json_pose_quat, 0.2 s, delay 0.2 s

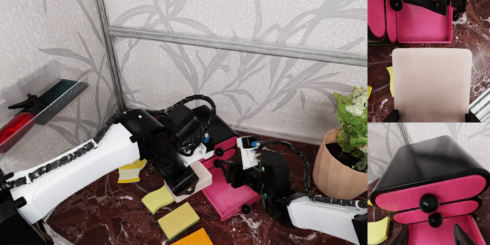R 406 23 155, 65 70 -31, 67 -71 -20, 52. L 249 127 226, 25 -25 -94, -69 -72 0, 59. Camera -110 29 760, 72 20 -66, 27 -96 0
{"right": {"position": [0.406, 0.023, 0.155], "rotation": [0.292, -0.772, -0.242, -0.511], "gripper": 0.052}, "left": {"position": [0.249, 0.127, 0.226], "rotation": [0.069, 0.914, -0.364, 0.166], "gripper": 0.059}}

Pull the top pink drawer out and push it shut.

{"right": {"position": [0.421, 0.040, 0.152], "rotation": [0.291, -0.772, -0.247, -0.508]}, "left": {"gripper": 0.054}}
